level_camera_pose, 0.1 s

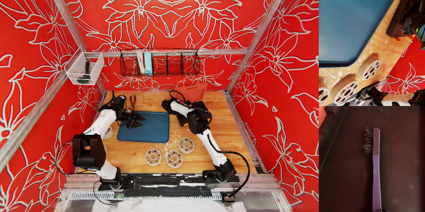R 192 845 615, 69 65 32, 42 0 -91, 8. L -125 698 442, 75 64 13, 52 -70 49, 40. Camera 865, -2 77 64, 100 2 0
R548711404569565532542500409008 L469674361575564513552430549040

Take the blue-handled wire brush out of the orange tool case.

R546699399565566538550500413000
